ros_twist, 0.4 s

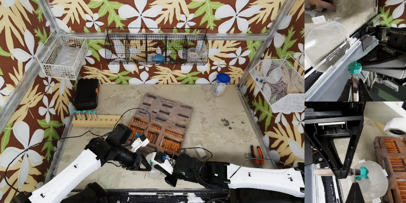R 104 42 177, 30 78 -55, 93 -36 1, 2. L 98 81 185, -22 -77 -60, -20 -56 80, 10. Camera -116 60 885, 63 0 -78, 0 -100 0

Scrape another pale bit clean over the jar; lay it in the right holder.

right_twist: {linear: {x: 0.000, y: 0.000, z: 0.000}, angular: {x: 0.00, y: 0.00, z: 0.00}}
right_gripper: {position: 0.000}
left_twist: {linear: {x: 0.000, y: 0.000, z: 0.000}, angular: {x: 0.00, y: 0.00, z: 0.00}}
left_gripper: {position: 0.000}
